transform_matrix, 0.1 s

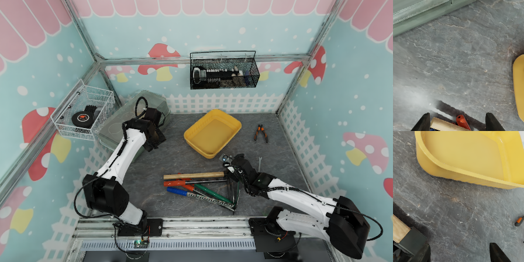R 267 -143 118, 76 15 -63, 57 -63 53, 55. L 338 246 203, 33 6 -94, 59 -79 16, 53. Camera -122 42 882, 62 0 -78, -1 -100 0
right matrix: 0.316 0.571 0.758 0.267 0.763 -0.628 0.154 -0.143 0.564 0.529 -0.634 0.118; gripper: 0.055
left matrix: 0.736 0.589 0.334 0.338 0.608 -0.792 0.055 0.246 0.297 0.163 -0.941 0.203; gripper: 0.053

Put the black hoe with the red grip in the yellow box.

right matrix: 0.260 0.653 0.711 0.254 0.841 -0.515 0.165 -0.118 0.474 0.555 -0.684 0.122; gripper: 0.048
left matrix: 0.723 0.642 0.255 0.323 0.653 -0.756 0.052 0.250 0.227 0.129 -0.965 0.201
